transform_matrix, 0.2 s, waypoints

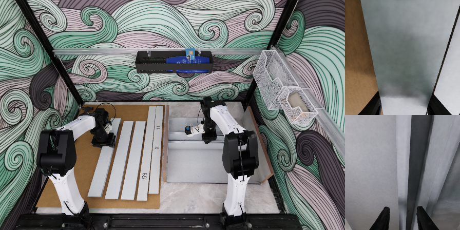R 375 -242 111, 1 0 -100, 100 0 1, 38. L 371 289 40, 1 -1 -100, -2 -100 1, 61. Camera -127 -75 895, 65 1 -76, 0 -100 -1
right matrix: -0.001 1.000 0.009 0.375 1.000 0.001 0.000 -0.242 0.000 0.009 -1.000 0.111; gripper: 0.038
left matrix: 1.000 -0.019 0.009 0.371 -0.019 -1.000 -0.013 0.289 0.010 0.013 -1.000 0.040; gripper: 0.061

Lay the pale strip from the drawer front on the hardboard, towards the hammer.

right matrix: 0.006 1.000 0.009 0.374 1.000 -0.006 0.000 -0.242 0.001 0.009 -1.000 0.095
left matrix: 1.000 -0.019 0.000 0.370 -0.019 -1.000 -0.013 0.288 0.000 0.013 -1.000 0.024; gripper: 0.045
